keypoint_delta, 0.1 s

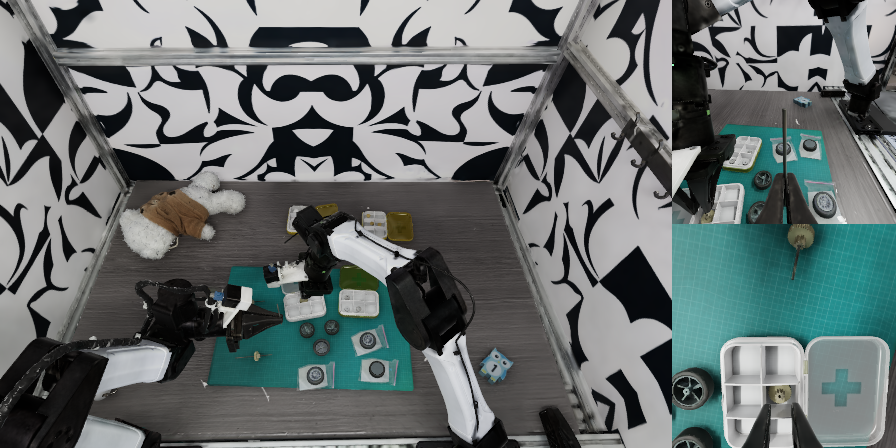R -61 843 458, -33 94 -7, -20 1 98, 13. L -105 725 335, 99 8 9, 9 -1 -100, 1. Camera 892, 1 79 62, 100 -2 0

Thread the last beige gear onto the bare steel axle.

R500505499501501504503501495 L500500500500500505500500496
